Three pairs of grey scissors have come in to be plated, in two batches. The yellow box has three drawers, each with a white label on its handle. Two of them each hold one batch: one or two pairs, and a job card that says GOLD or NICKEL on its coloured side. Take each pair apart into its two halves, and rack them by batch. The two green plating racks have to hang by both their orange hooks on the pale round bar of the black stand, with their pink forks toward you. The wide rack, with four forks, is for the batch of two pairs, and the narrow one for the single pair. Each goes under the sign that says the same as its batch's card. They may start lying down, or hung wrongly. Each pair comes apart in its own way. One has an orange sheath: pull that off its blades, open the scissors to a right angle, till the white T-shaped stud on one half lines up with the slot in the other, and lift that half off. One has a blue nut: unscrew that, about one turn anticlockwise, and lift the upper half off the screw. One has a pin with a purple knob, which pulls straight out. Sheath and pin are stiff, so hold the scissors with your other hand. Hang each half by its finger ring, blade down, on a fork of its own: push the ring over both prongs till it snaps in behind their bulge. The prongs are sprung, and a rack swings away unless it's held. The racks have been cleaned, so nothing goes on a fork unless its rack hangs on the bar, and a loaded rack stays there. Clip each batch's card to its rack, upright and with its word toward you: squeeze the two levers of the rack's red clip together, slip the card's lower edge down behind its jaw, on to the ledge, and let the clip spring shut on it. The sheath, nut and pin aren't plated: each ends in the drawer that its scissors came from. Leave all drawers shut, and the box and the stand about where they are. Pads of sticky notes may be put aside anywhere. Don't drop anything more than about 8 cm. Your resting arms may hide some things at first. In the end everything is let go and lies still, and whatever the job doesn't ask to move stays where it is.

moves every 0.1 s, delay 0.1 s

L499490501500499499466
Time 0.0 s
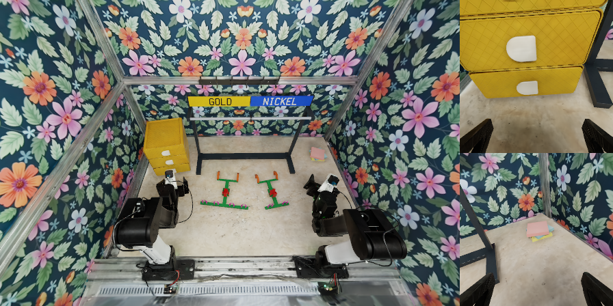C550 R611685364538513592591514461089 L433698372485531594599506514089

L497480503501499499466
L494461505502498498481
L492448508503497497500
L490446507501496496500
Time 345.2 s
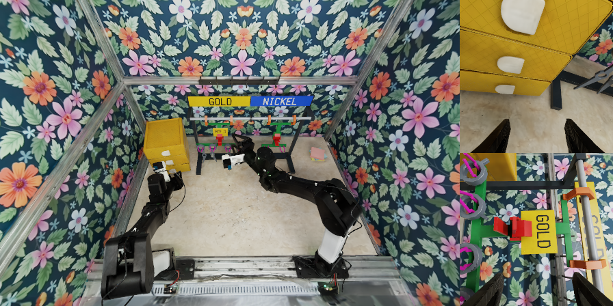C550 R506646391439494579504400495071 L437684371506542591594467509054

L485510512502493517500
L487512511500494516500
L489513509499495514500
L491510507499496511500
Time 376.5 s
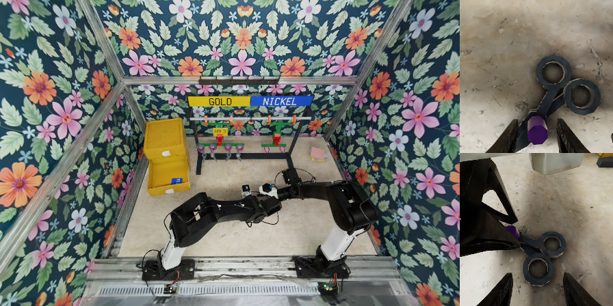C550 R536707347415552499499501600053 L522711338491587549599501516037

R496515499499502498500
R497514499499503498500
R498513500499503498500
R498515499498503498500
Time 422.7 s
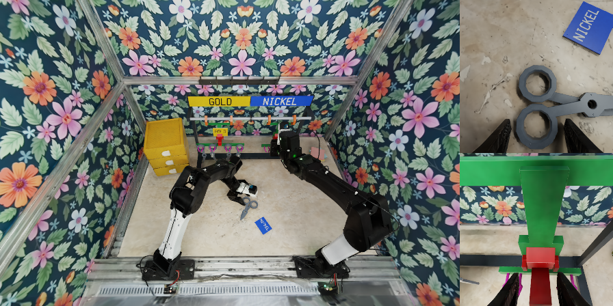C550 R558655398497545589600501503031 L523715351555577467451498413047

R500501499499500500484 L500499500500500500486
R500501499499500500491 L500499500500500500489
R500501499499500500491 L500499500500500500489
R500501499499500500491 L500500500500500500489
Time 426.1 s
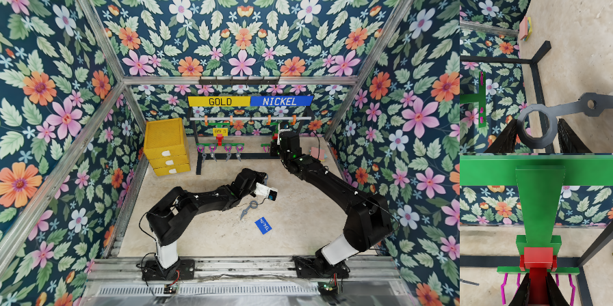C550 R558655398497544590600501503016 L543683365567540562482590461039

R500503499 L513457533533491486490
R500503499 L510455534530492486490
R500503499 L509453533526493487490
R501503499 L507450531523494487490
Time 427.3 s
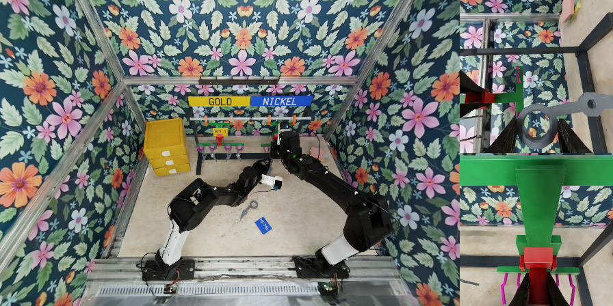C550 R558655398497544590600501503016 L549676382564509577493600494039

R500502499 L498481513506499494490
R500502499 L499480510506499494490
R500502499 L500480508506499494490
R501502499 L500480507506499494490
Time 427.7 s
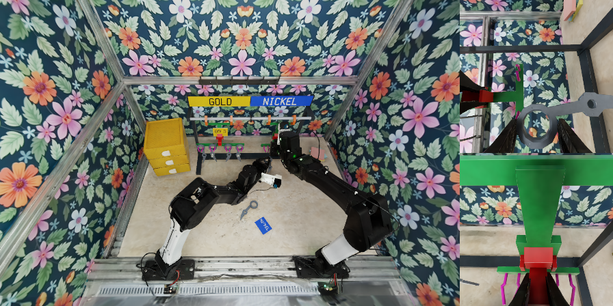C550 R558655398497544590600501503016 L548676384564509577493600494040

R501502499 L499480507506499494490
R500502499 L499480507506499494490
R500502499 L499481506505499495490
R500502499 L498484505504499496490
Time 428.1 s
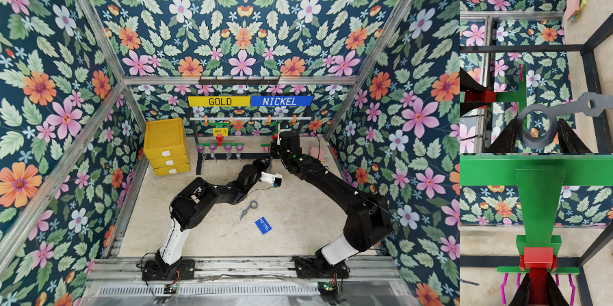C550 R558655398497544590600501503016 L548674385564506577495600496040

R501502499 L499490502503500497490
R500502499 L500495500
R500502499 L500498500
R500502499
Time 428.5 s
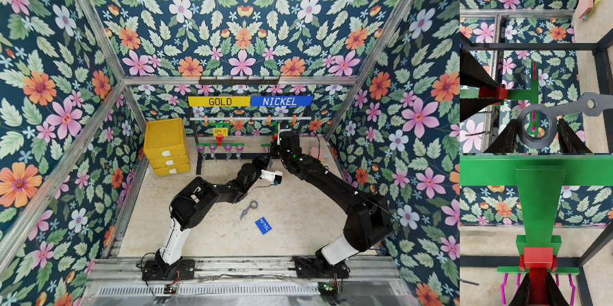C550 R558655398497544590600501503016 L548670386563501577498600500040

R501502499 L500502500
R500502499 L500503500
R500502499 L500502500
R500502499 L500502500
R501502499 L500503500
R500502499 L500502500
R500502499 L500502500
R500502499 L500502500
R501502499 L500502500
R500502499 L500502500
R500502499 L500502500
R500502499 L500502500
R501502499 L498501503
R500502499 L497500505
R500502499 L496499508500501499490
R500502499 L496497508
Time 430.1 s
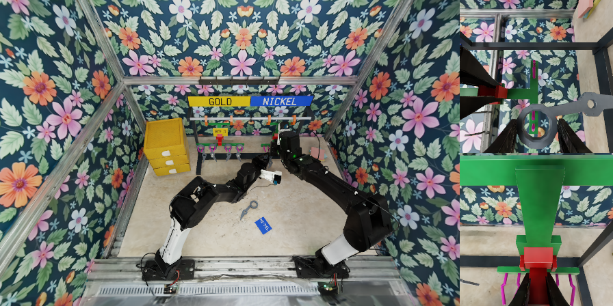C550 R558655398497544590600501503016 L548671386564502577498600499040

R500502499 L498496508
R500502499 L500495505
R501502499 L501496502
R501502499 L502498500
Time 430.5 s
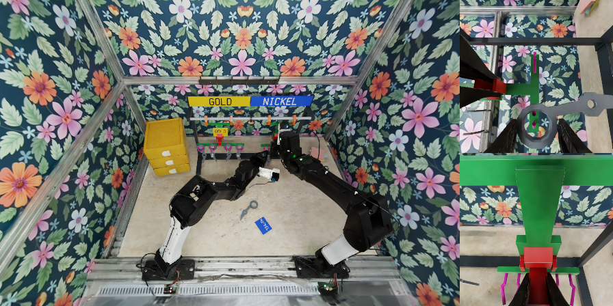C550 R558655398497544590600501503016 L546670389564501577498600500040

R500502499 L502499499
R500502499
R500502499
R500502499
R500502499
R501502499
R501502499
R500502499
R500502499
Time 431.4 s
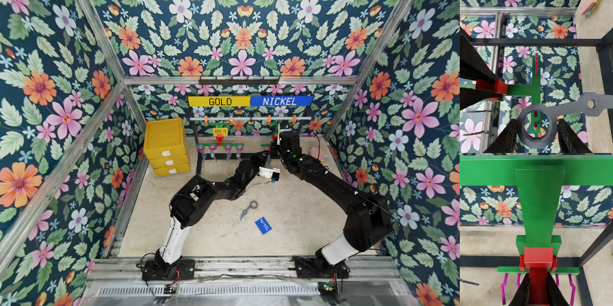C550 R558655398497544590600501503016 L546670389564501577499600500040

R500502499 L500500503
R500502499 L500499506
R500502499 L500499507501500499490
R500502499 L499500509
R501502499 L498501510
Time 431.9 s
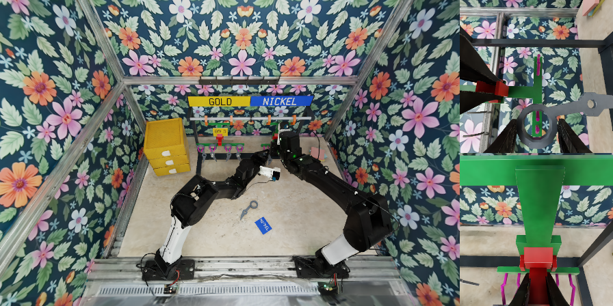C550 R558655398497544590600501503016 L547670390565500576500600500040

R501502499 L498499509
R500502499 L498498506
R500502499 L498499503
R500502499 L498500502
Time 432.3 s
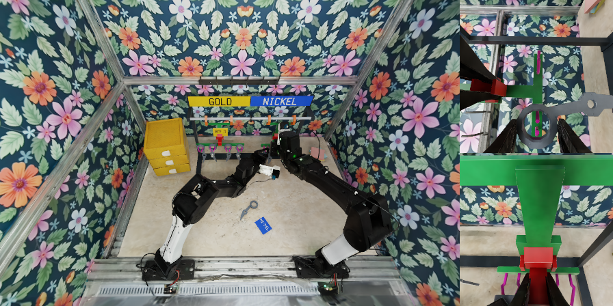C550 R558655398497544590600501503016 L547669392564500577500600500040

R501502499 L498501502
R500502499 L498501502
R500502499 L498501502
R500502499
R501502499
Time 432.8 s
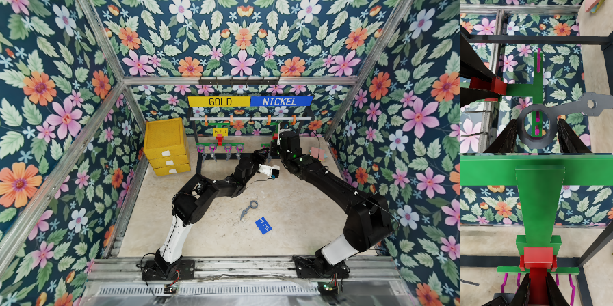C550 R558655398497544590600501503016 L547669393564500577500600500040

R500502499
R500502499
R500502499 L500501505
R501502499 L500501511
R501502499 L500501515500499500490
R500502499 L499501515
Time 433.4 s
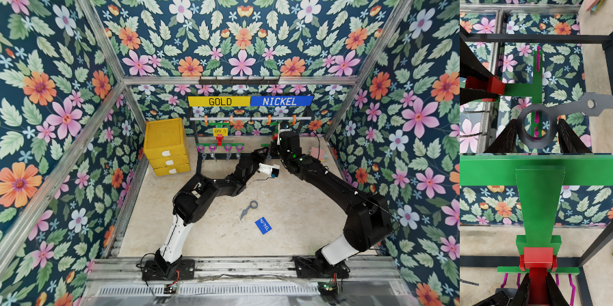C550 R558655398497544590600501503016 L547670395565499576500600500040

R500502499 L498501513
R499501499 L496501511
R498501499 L494501513500497500490
R498501499 L494501514500497500490
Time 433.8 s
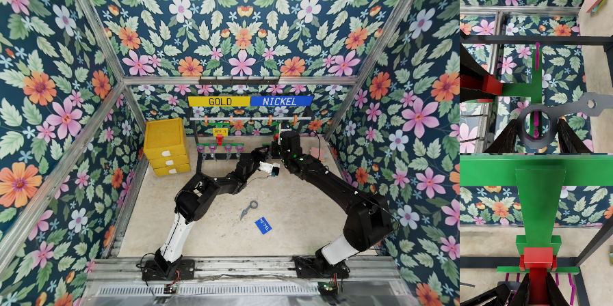C550 R559656398499544590600500501016 L549670397566499575500600501040

R498501499 L494501514500497501490
R498501499 L494501514500497501490
R498501499 L496501509
R498501499 L496501506
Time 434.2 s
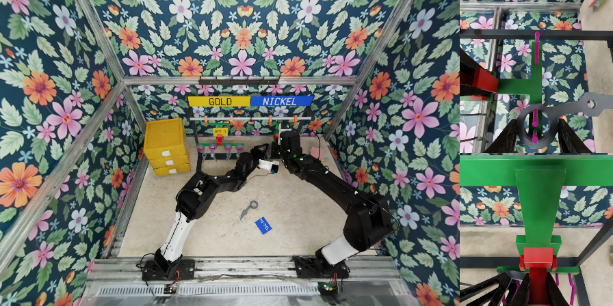C550 R559656398499544590600500501016 L548670400565499576500600501040

R498501499 L495501506500497500490
R498501499 L495501506500497500490
R498501499 L494501506500497500490
R498501499 L495501506500497500490
R498501499 L495501506500497500490
R498501499 L495501505500497500490
R498501499 L495501505500497500514
R498501499 L495501505500497500514
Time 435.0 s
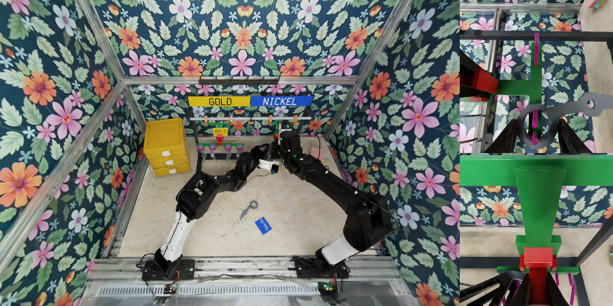C550 R559656398499544590600500501016 L548670400566499575500600501041

R498501499 L495501505500497500511
R498501499
R498501499 L503500496
R498501499 L504500495
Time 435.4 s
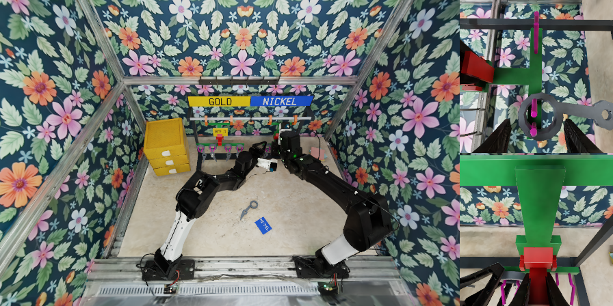C550 R559656398499544590600500501016 L546670403562499578500600501052

R498501499 L504501496
R498501499 L503500497
R498501499 L502501483
R498501499 L502501469
R498501499 L498501456498501499500
R498501499 L494492450497501496500
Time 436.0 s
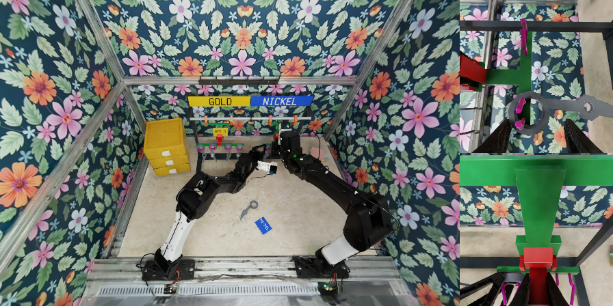C550 R559656398499544590600500501016 L545674398562501578499600500053

R498501499 L492490452496501494500
R498501499500500500525 L480483462494500487500
R498501499500500500525 L470478469491499481500
R498498500501500500518 L466478474487499477500
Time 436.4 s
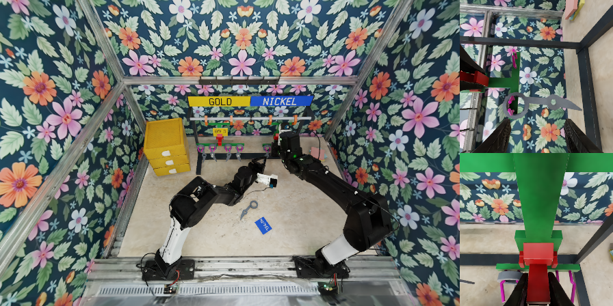C550 R559659397499549587600499502030 L543678383564507576501600490053

R498478508508501502500 L468479477485499475500
R499462498512501503500 L470480481484499474500
R500456486512501503500 L471483484483500475500
R501454472511500503500 L475484487484500476500
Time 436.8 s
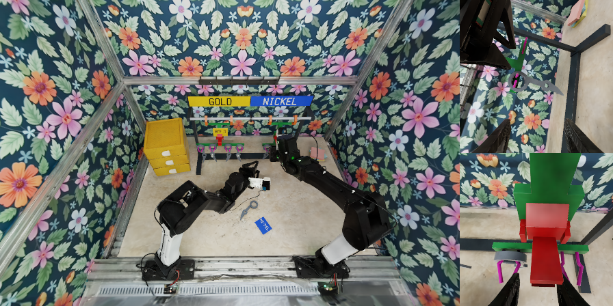C550 R558664394498554584600498504039 L534677376564508577520595474053

R505458462509500502500 L480484489485501477500
R508469465507501501500 L485484490488502480500
R510490467503498499513 L488485491489502482500
R511506468501494497513 L488486492489502483500
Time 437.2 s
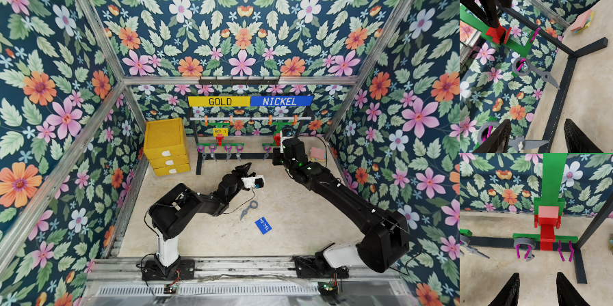C550 R557654383493549587600501507042 L528677373564509577537584460053

R511515466499491497507 L489486493489502483500
R507506477501491498500 L491487494492502487500
R503503479502489498500 L491488494492502488500
R502506479502487498500 L492490494490502487500
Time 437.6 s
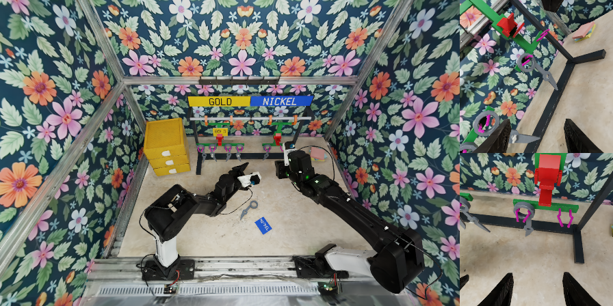C550 R560662371488555583599499515052 L526675373565508576547574452053

R502515473501485497500 L490490494489502486500
R500517473501483497500 L491490495487502485500
R496519475501481497500 L491491495486503484500
R495516479501482497500 L492492496487503485500
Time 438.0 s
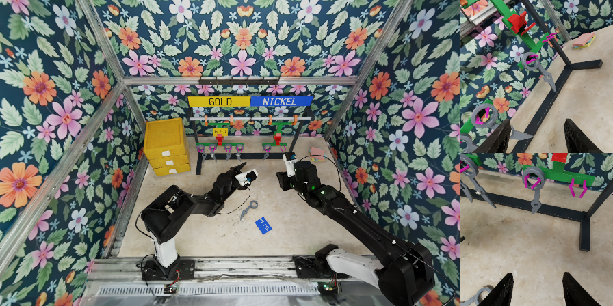C550 R561671362479560577596498528052 L524674372566508575556562445053

R491518482501481497500 L493493496486503485500
R488519483501479497500 L494493497485503485500
R488516487502481497500 L495492496487502486500
R484517490502481498500 L496490497486502485500
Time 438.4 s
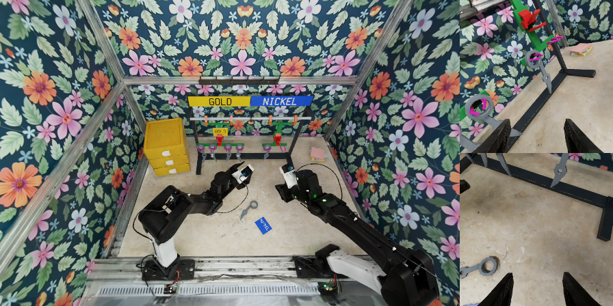C550 R560682353468567567590498544052 L523674373567509574563545437053

R479516493503480498500 L498489498486502484500
R480514496504482499500 L498488499488502486500
R476516498503481498500 L499485501488502485500
R470516499503479499500 L500482503487502483500
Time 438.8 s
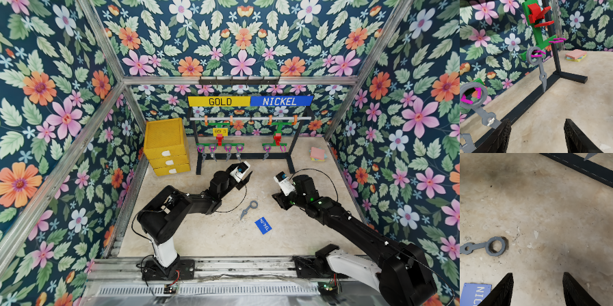C550 R556692348461573556582499558052 L523675373568511572568527432053

R470512501504481500500 L500481503489502484500
R466512501503481500500 L501481503489502484500
R462510502504481500500 L502483503488503485500
R461509503504481500500 L502484503489503485500
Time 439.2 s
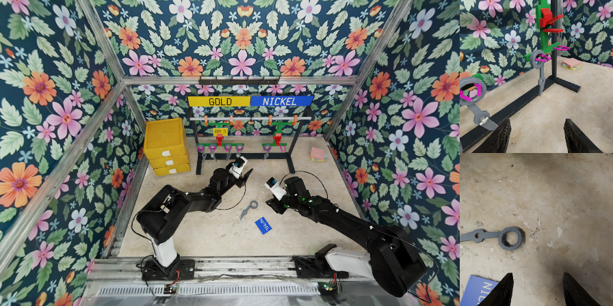C550 R548701345454578543570502571052 L523673375570510571571509430053

R459502507505482501500 L504484504486502484500
R455495512506483503500 L505486505484502482500
R464489514507487504500 L507487506482502481500
R476486513508492505500 L508489507481503480500
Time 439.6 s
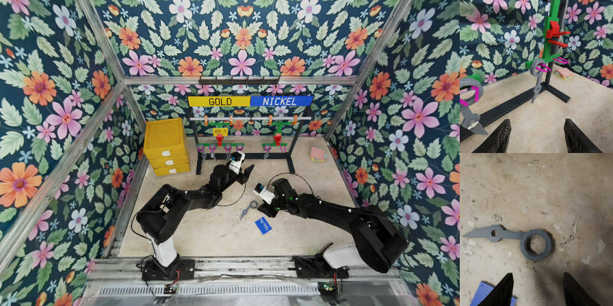C550 R538708342451582530558505581052 L525669376571508570570488430053

R487484513509495505500 L508493508479503480500
R490484513508496504500 L509496508478503480500
R490484512508497504500 L510495508478503480500
R491485512508497504500 L511494508479503480500
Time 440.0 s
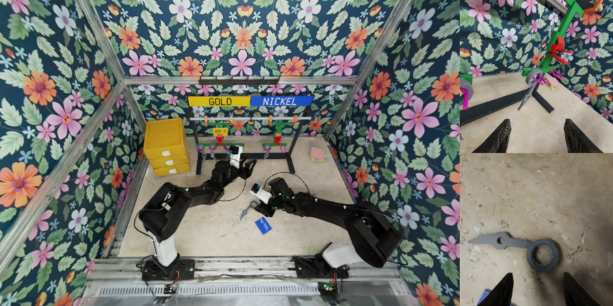C550 R536708343449581529555504583052 L527666379573506568564461434053

R492486511507498504500 L512493507479503480500
R494489508505498503500 L513493507479502480500
R496492505503499502500 L514493506479503480500
R499496503 L515492506479503480500
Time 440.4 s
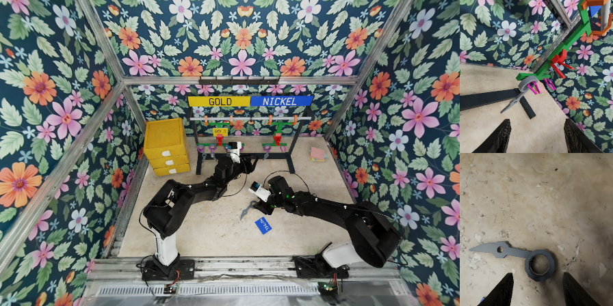C550 R534705345446578532553502585052 L531663382575504566553437444053

L515493505479503480500
L517493504479503480500
L519493502479503480500
L520493501479504480500
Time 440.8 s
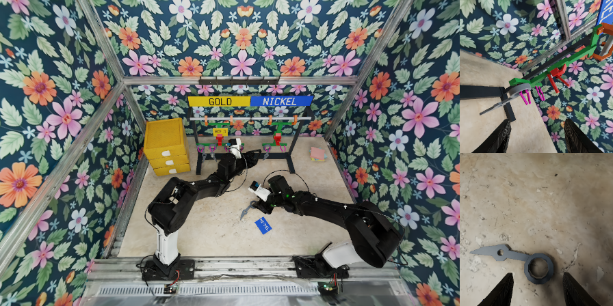C550 R533705345446577532552501585052 L535661386575502566538418458053

L520492501479503480500
L519492501479503481500
L514495500484502486500
L512496499486502488500
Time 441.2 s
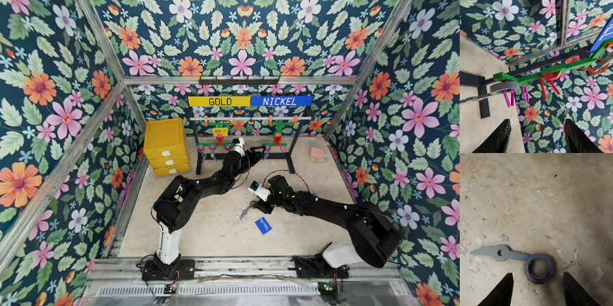C550 R533704345446577533552501585052 L540659387577499564520405475053

L510497500488501490500
L511497501489501490500
L511497500490500491500
L510497500491500492500
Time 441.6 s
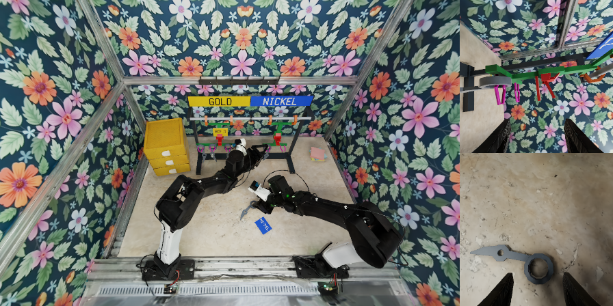C550 R533704345446577533552501585052 L543658387578498563509401486053

L510496499491500492500
L509495500492501492500
L506497500494501495500
L504499500496500497500
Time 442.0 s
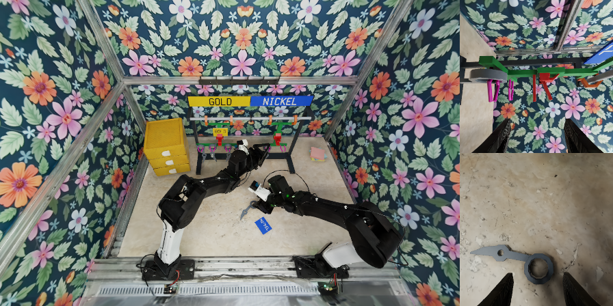C550 R533704345446577533552501585052 L546657387577497563500400495053

L503500499
L503500499
L503500499
L503500499
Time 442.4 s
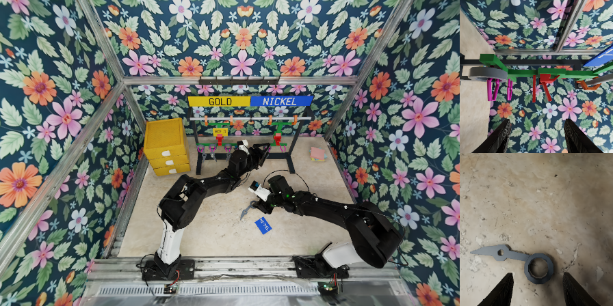C550 R533704345446577533552501585052 L546657387577497564498400498053

L502499499
hold
hold
hold
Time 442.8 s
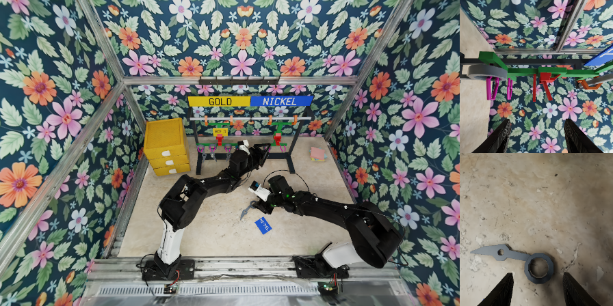C550 R533704345446577532552501585052 L547657387577497563498400498053

hold
R498508501 L510498507
R497514502 L519498512501499501500
R498515503 L519499512
R499519503 L517505510499499503500
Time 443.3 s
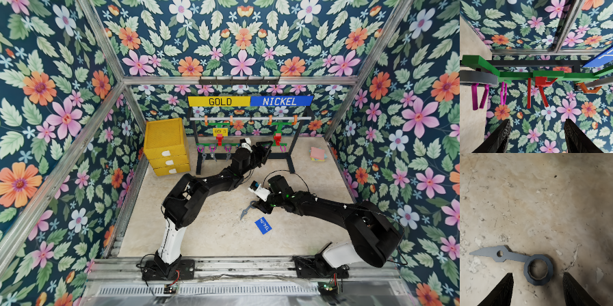C550 R533705346445577533552501585052 L550655389577496564497400497053

R499518503 L513507510499498503500
R498517503 L512505512499498502500
R499515502 L509505508
R499513502 L507506507
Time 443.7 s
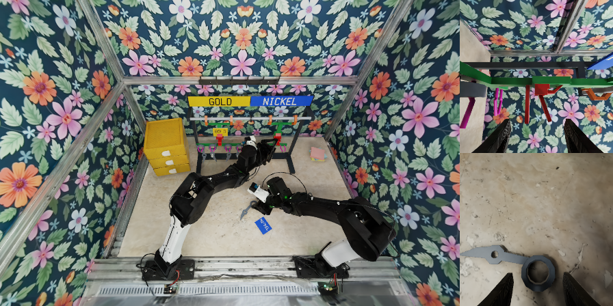C550 R533709346446578532552501585052 L555655393576497564498400497053

R499512502 L506505506
R499512501 L506504507
R500513501 L506504506
R501513501 L507504506
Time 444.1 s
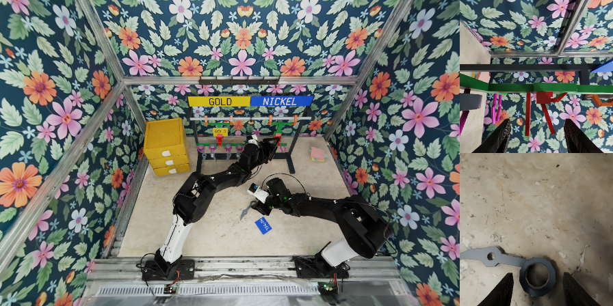C550 R532711346445577533552501585052 L557655395576497565498400497053

R501513501 L507504505
R501511500 L505504504
R500509500 L502505502
R500508500 L500505501
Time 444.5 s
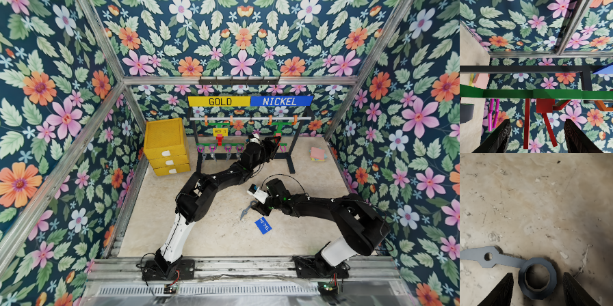C550 R532712346445577533552501585052 L559655396576497565499400497053

R501508500 L500504500
R501508500 L500504500
R501507499 L500504500
R501504499 L500504500
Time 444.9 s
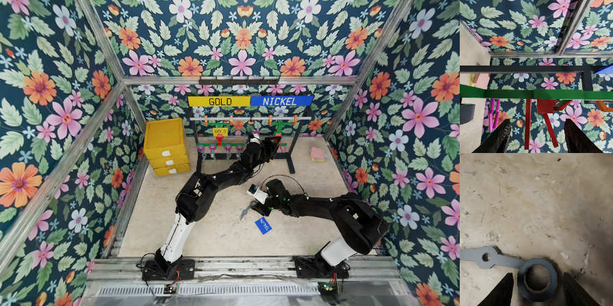C550 R532714346445577532552501585052 L559655396576497565499400498053

L500503500
L500504500
L500503500
L500502500
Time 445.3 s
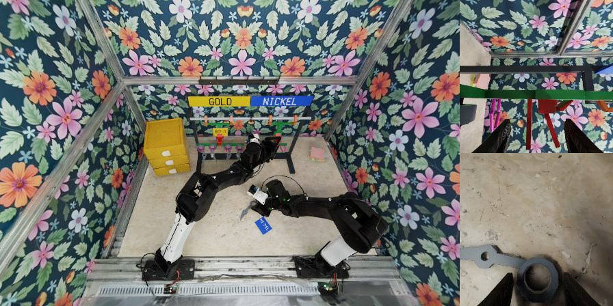C550 R532714346445577532552501585052 L559656396576498565499400497053

hold
hold
R500500500500500499475 L500501500500500501460
R500500500500500499475 L500501500500500501460
R501500501500501499486 L500501500500500501471
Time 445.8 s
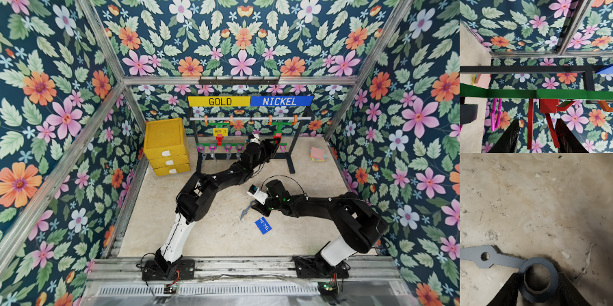C550 R532714346445577532552501585041 L559656396576498565499400497035

R501500501500501499489 L500501500499500500490
R500500501500500499489 L499501501499500500490
R500500500500500500489 L499501501499500500490
hold
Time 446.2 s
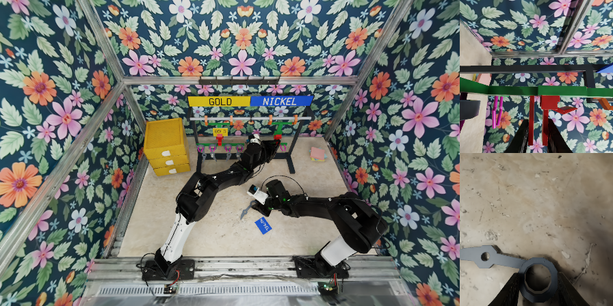C550 R532714346446577533552501585039 L560656396576498565500400497016

hold
hold
hold
hold
hold
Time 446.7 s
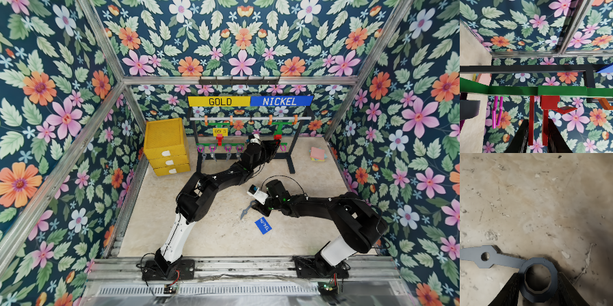C550 R532714346446577533552501585039 L560656396576498565500400497016

hold
R500488500 L500503500
R500476500 L500504500
R507463500504499499490 L500504500
R512452501510498499490 L500504500
R511459501510497499490 L500504500
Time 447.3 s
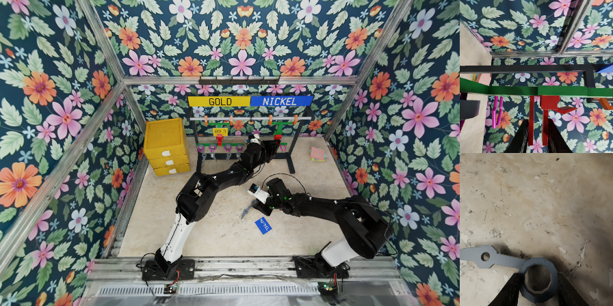C550 R533711346447579532553501585039 L560656396576498565500400497016

R518469501514495497490 L500504500
R525477500518494495490 L500504500
R530477500523493494490 L500504500
R531477499525492493490 L500504500
